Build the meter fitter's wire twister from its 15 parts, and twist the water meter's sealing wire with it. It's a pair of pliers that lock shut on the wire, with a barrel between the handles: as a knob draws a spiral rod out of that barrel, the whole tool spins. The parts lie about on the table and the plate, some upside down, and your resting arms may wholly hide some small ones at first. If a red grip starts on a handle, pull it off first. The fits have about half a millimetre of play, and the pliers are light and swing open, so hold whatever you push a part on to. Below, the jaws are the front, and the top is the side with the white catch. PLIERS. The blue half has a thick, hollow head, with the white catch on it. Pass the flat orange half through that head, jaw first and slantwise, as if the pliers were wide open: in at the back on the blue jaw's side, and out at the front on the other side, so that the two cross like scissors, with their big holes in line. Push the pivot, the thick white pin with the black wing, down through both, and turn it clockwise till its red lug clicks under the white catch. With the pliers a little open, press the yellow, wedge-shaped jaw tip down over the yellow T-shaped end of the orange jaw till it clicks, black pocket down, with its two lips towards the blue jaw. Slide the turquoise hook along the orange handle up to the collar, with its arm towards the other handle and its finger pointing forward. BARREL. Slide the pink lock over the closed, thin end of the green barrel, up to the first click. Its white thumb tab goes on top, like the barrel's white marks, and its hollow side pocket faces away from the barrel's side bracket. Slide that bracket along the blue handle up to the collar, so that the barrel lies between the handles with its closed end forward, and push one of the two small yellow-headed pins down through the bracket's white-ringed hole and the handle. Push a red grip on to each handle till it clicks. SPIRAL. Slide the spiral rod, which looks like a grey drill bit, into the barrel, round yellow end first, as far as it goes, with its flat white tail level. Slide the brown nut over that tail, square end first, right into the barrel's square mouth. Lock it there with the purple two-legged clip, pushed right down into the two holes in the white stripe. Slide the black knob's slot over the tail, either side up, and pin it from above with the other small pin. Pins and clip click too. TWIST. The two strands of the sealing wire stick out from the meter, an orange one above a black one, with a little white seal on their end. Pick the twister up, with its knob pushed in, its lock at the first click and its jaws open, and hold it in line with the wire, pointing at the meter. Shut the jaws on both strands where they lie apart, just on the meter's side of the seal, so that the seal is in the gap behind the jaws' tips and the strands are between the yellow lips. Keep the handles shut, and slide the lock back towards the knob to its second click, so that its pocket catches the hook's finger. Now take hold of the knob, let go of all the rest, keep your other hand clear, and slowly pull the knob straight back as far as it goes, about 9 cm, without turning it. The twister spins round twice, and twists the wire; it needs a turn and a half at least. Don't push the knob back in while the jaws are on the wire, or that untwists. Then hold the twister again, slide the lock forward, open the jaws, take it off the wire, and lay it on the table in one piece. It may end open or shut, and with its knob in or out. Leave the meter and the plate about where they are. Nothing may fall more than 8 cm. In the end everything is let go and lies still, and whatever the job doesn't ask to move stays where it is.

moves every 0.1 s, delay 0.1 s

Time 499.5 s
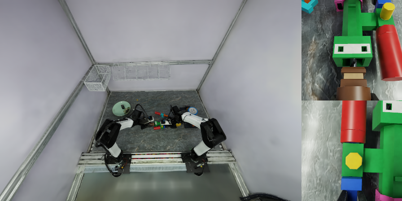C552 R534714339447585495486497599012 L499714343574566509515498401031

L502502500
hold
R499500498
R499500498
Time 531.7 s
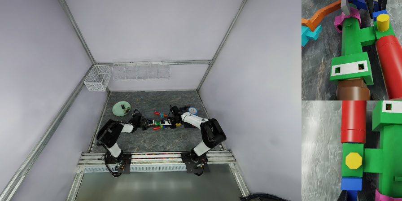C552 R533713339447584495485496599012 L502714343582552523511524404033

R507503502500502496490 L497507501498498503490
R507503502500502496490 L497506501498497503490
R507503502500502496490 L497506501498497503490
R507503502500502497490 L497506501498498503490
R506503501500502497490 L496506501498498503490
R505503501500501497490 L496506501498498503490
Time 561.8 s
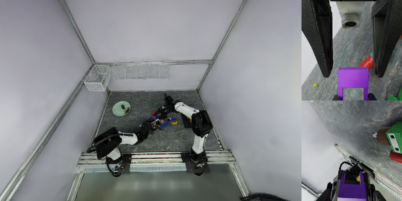C552 R509692351418554478557570458045 L502695349533530589557570456027

R500500500500500501460
R500500500500500501460
R500499501500500501474
R500499501500500501473
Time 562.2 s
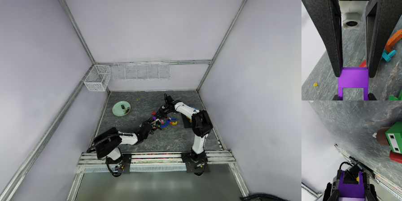C552 R509692351418554478557570458027 L502695349533530590557570456027

R500499501500500501473
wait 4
L500500500500500500514
L500500500500500500508
L500501500500500500507
hold
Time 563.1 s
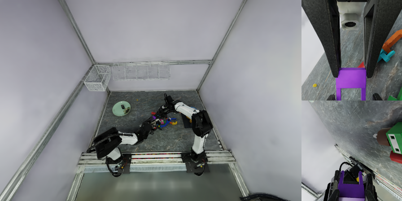C552 R509692352418554479557571458027 L502695349533530589557569455035

hold
hold
hold
L498501499
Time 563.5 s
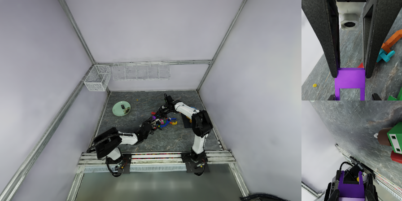C552 R509692351418553478557571458027 L502695349534530589557569455035

L497501498499499501500
L493500489
L488498480498498501500
L484501470495496498500
L479509464491494497500
R499503499504497498490 L482523467485491494500
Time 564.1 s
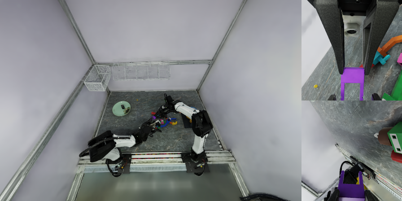C552 R509692351418553478557571458027 L503690340537528589560565454035

R499505499508495496490 L485532471481489492500
R498508500514491494490 L486538475479486490495
R495510502519488491490 L486537475479484489495
R494510504522485490490 L485530476480482487500
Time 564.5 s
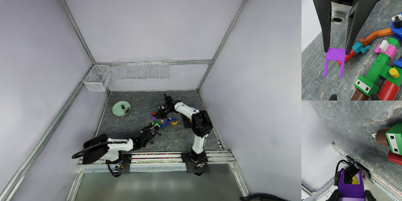C552 R508692350420556477561573469027 L502696331535540585570549448031

R494513505522484489490 L485524477482481486500
R497519505521484488490 L483519477484479485500
R499522503520484488490 L480517477485478486500
R499520503520483488490 L477513478487477486500
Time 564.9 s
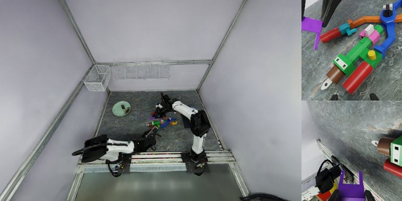C552 R506693351428565478568573495027 L502701322532549581583526451031

R499518504520483488490 L474510480489477486500
R499516505520482488490 L472507481492477487500
R500517503519482488490 L471504482494478488500
R501517503518481487490 L474501487497481491500
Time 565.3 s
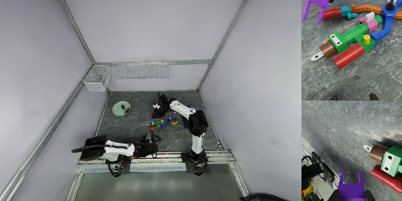C552 R504694351436574479571567521027 L500703313528555579593504464031

R502517503518480487490 L477499492500485494500
R502516503518480487490 L480499499502489499500
R504515502517480487490 L484499503504493503500
R504515502516479487490 L486499505504495505500
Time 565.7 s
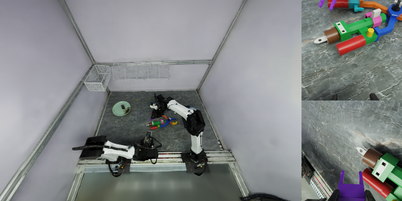C552 R503696350446582480568557546027 L497703310526555579596494473031

R504514503516479487490 L487499505505497506500
R505514503516479487490 L487499505505497506500
R506514501515478487490 L488500505505497507500
R506513502514478487490 L488500505505497507500
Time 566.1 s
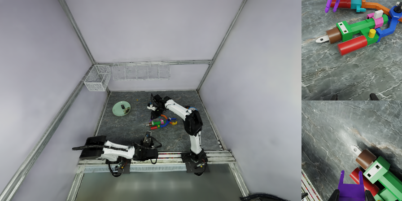C552 R503696350455588483560544567027 L497702310525555580596494474031

R506512503514478487490 L489500504504498506500
R507512502514478487490 L492501502503499505500
R507511501513477486490 L496501501501500503500
R507510502513477486490 L498502501
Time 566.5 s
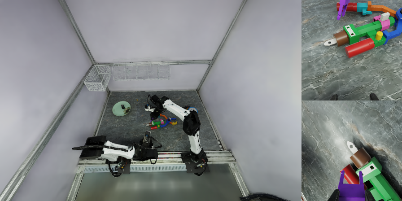C552 R503696349465593486545530584027 L495702311521553582597499475031

R507510503512477486490 L499502500
R509511502512477485490
R510510502511477485490
R510509501511476485490
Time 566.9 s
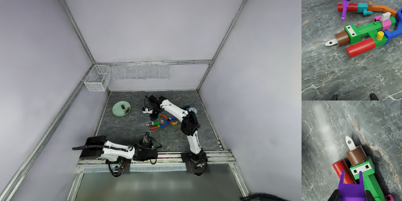C552 R502696349475596490526517595027 L495702311521553582597499475031

R510508501510476485490
R510507502510476485490
R510507502510476485490
R509507503509477485490
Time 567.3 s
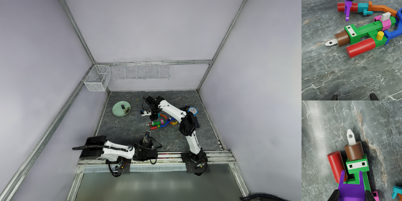C552 R502695349484599494503506600027 L495702311521553582597499475031

R508507503509478486490
R506512504507484488490
R507516504505490490490
R506519505504494491490
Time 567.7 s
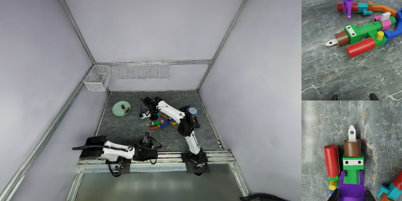C552 R502695349489599499485499599027 L495702311521553582597499475031

R507521504503497491490
R506523503502498491490
R506522502501499492490
R506521502500500493490
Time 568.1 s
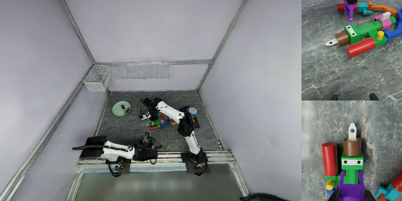C552 R502697349491600500482499598027 L494702311521553582597500475031

R507519502500500493490
R506517502501500493490
R506515502501501493490
R506514502501501493490
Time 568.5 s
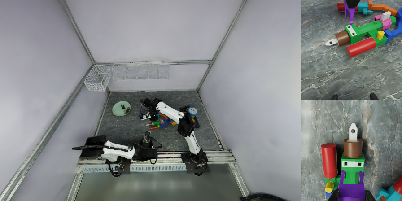C552 R502699349492600500482499598027 L494702311521553582597500475031

R506513502501501493490
R506513502501501493490
R506512502500501494490
R504509501500501496490
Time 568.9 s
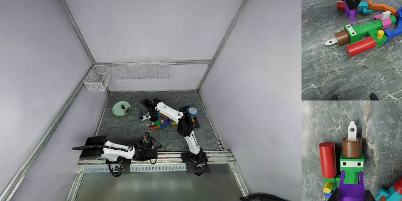C552 R503701349495600500482499598027 L494702311521553582597499475031

R503504500
R502500500
hold
hold
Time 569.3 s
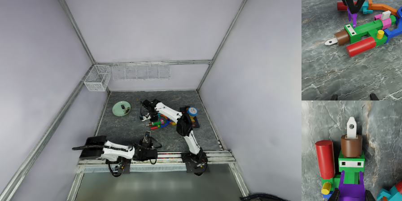C552 R504702349498600501482499598027 L494702311521553582597499475031

hold
R499500500
R498501500500499500490
R498504499500498500490
R497506499
R498507499499497500490
R498507499
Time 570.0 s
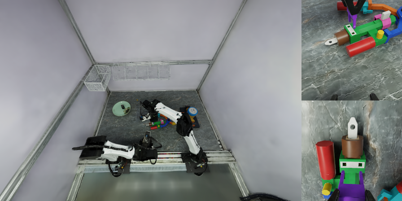C552 R504703349498600500482499598027 L494702311521553582597499475031

R499506499
R499505499
R499503499
R498502500
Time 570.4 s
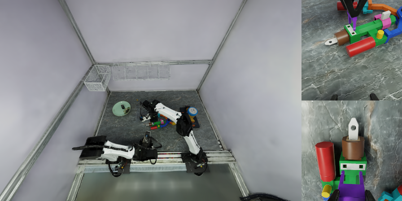C552 R504704349498600500482499598027 L494702311522553582597499475031

R498502500
R498502500
R498502500
R499500500
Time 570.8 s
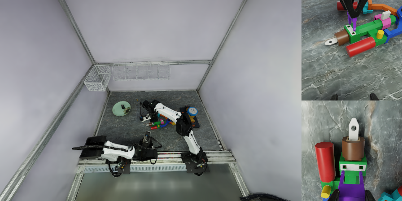C552 R504704349499600500481500598027 L494702311521553582597499475031

R498499500
hold
hold
hold
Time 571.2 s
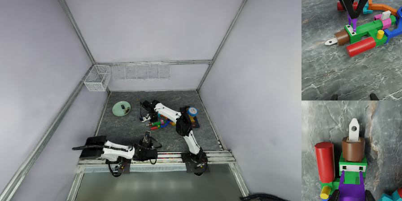C552 R503704349498600500480500598027 L494702311521553582597499475031

hold
R498500500
R498500501
R498500501
hold
R498498501
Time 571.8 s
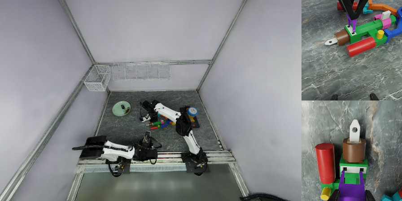C552 R503705349498600499480501598027 L494702311521553582597499475031

R498497501
R498498501
hold
hold
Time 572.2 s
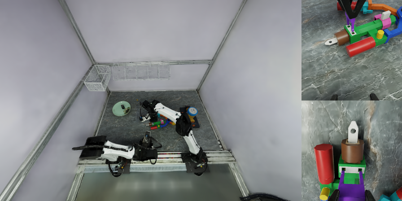C552 R503704349498600500480500598027 L494702311522553582597499475031

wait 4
R501500500
R502500500501501499490
R502500500
R502500499
R502500500
R503500500
R503500500
R503500500
R503500500
R503500500
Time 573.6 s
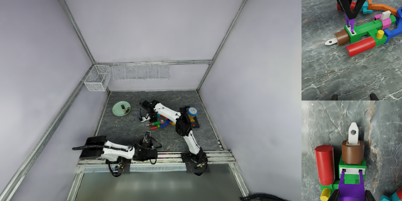C552 R502704349498600500481500598027 L494702311522553582597499475031

R503500500
R502500500
hold
hold
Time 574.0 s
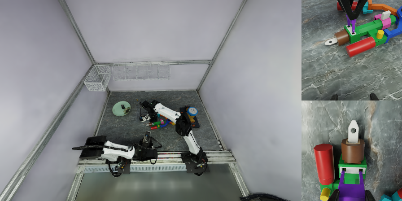C552 R503705349499600500481500598027 L494702311522553582597499475031

R500498500
R500498500
R499498500500498502490
R498499500500497503490
R498499501500498503490
R497498501500498503490
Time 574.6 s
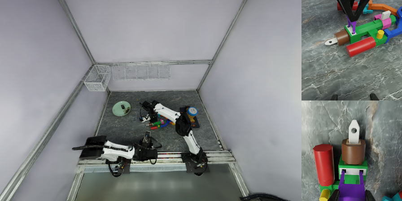C552 R503706349499600500480500598027 L494702311522553582597499475031

R498500501
R499503500
R498504500
R498504500499500501490
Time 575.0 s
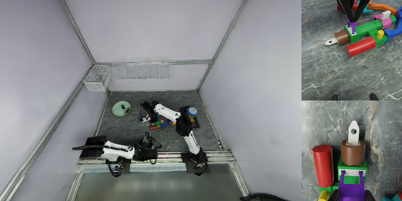C552 R503706349498600501480499598027 L494702311522553582597499475031

R499504500
R499504500
R499504500
R499504500
R499504500
R499504500
R499504500
R498504500
R498504499
R498504499
R499504499
R499503500
R499503499
R499503499
R499499501500500503490
R500495504500500506490
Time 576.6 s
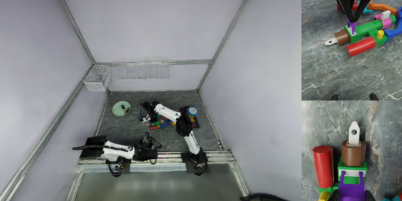C552 R503707349497600500480499598027 L494702311522553582597499475031

R501492504500500509490
R501487504500500511490
R502483503501500512490
R503481503501500512490
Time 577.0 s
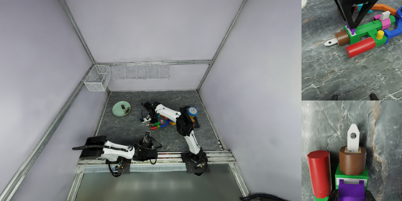C552 R503710348491600497479501598027 L494702311522553582597499475031

R505486502501500509490
R507488502500501506490
R507491500500501500490
R508494499500502496490
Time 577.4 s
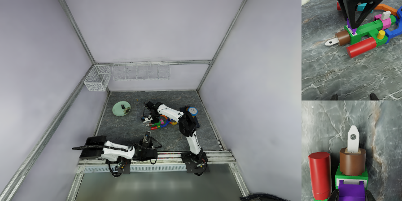C552 R504710348485599496479501598027 L494702311522553582597499475031

R508495499501502491490
R507495498502502487490
R505495500503502484490
R505494500504502483490
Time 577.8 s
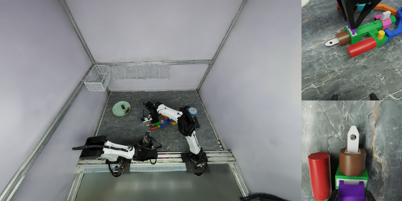C552 R503711348490599496479502598027 L494702311522553582597499475031

R503492501505501486490
R502490501505501490490
R503490501505501493490
R505488503504501496490
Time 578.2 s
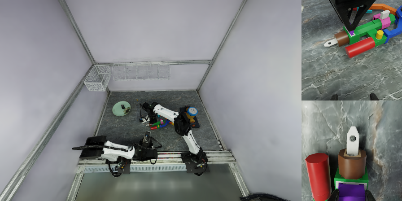C552 R502712348497600497479502598027 L494702311522553582597499475031

R507487505504501499490
R506488504505501498490
R505488503505501498490
R506488502504501497490
R507488502504501497490
R507488502504501497490
R507488503504501497490
R506488502504501497490
R505488503505501498490
R505489503504501498490
R505489503504501499490
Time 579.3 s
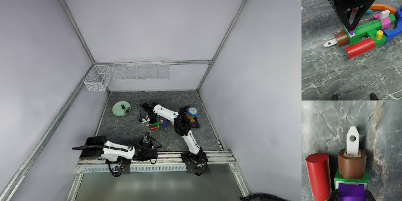C552 R502711348498600498480502598027 L494702311522553582597499475031

R505489503503501499490
R504490503503501499490
R503491501
R502492500
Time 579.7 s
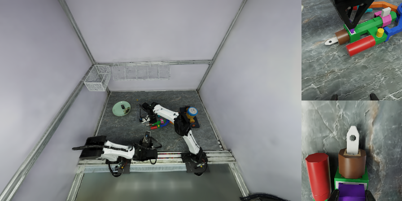C552 R503711349500600501481499598027 L494702311522553582597499475031

R501493499
R499495499
R498498500
R498499500
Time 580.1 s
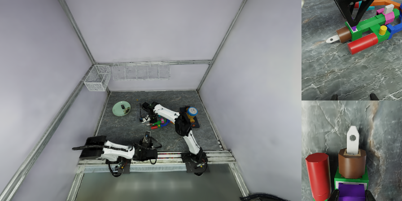C552 R503709349500600501481499598027 L494702311522553582597499475031

R497499501
R498499501
R498499501
R498499501
R498499501
R498499501
R498500500
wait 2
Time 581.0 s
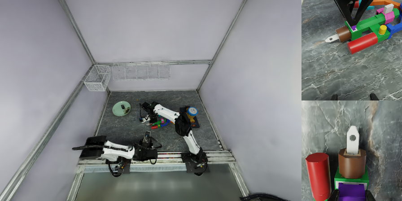C552 R503709349500600501481499598027 L494702311522553582597499475031

hold
R502501502500498505490
R505501504499497508490
R506504502499497507490
R506507502499499503490
R503511502
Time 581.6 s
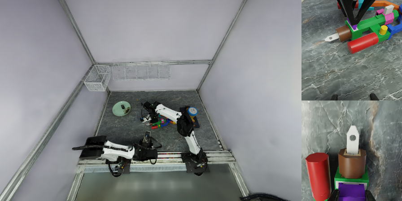C552 R504708349494600501480498598027 L494702311522553582597499475031

R501515500
R503518498498499498490
R505519496497499497490
R506522495496499496490
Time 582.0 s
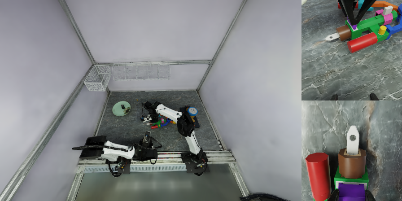C552 R504709350493600501480498598027 L494702311522553582597499475031

R508526494496499495490
R509528493495499494490
R509530493494499494490
R508528494495499494490
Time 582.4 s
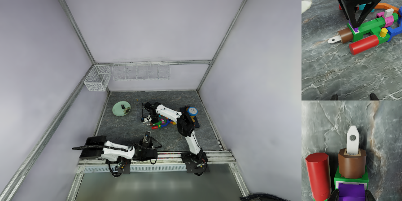C552 R505711349494600500480499598027 L494702311522553582597499475031

R508528494495499494490
R505520496496499496490
R502513499498499498490
R499508499500499499490
R496504499501499500490
R496504500
R498504501
R498504501
R498504501
R498504501
R498504501
R498504501
R498504500
R499504500
R499504499
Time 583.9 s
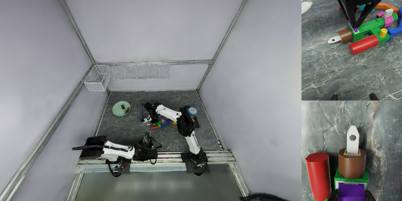C552 R505711349494600501480498598027 L494702311522553582597499475031

R499504499
R500504499
R500504499
R501504499
R501504499
R501504499
R501504499
R500502499
R500500500
R500500500500500500515
R500500500500500500515
R500500500500500500513
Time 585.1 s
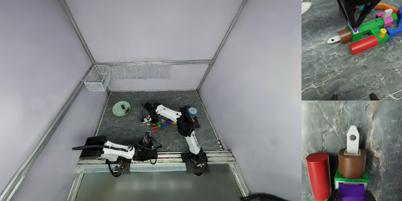C552 R504711350494600502480497598040 L494702311522553582597499475031

hold
R502498497499500499500
R503496496499500497500
R504492496499500495500
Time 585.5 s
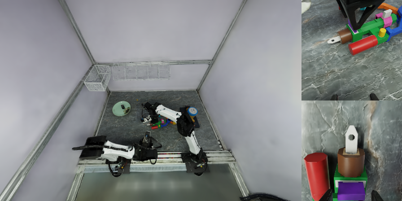C552 R504711350495600502479497598040 L494702311522553582597499475031

R503488497499500495500
R501489499499501495500
R502495498499501495500
R503503497498501495460
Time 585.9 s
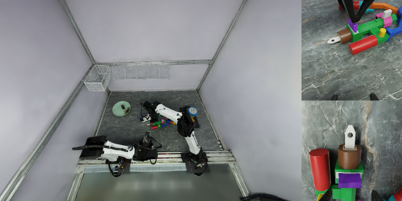C552 R503705350496600505478494597040 L494702311522553582597499475031

R504507496497501496460
R503508498497501497481
R503507499497502497500
R502507499498502497500
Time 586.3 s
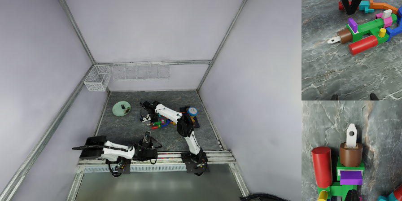C552 R504705349497600504478495597000 L494702311522553582597499475031

R502507499498502497500
R502506499498501498500
R501503499
hold
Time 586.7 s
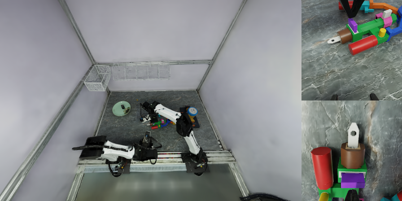C552 R504707349500600503479497598000 L494702311522553582597499475031

hold
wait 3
R502505500
R503508501499501501500
R503511500
